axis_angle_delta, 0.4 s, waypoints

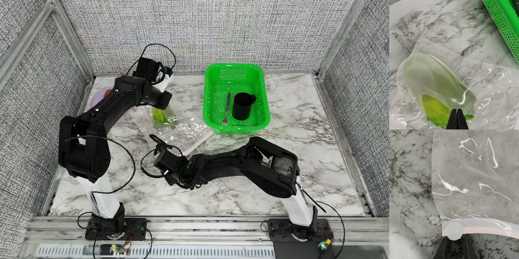R 225 136 14, 48 38 -79, 64 -77 2, 15. L 438 159 161, 48 -25 -84, -47 -88 0, 0. Camera -174 17 863, 56 3 -83, 1 -100 -3

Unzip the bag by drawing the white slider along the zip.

right position: 1.2 4.2 0.7; rotation: 0.08 -0.03 -1.00 15.6; gripper: 0.0
left position: 0.0 0.0 0.0; rotation: 0.41 0.22 0.89 0.1
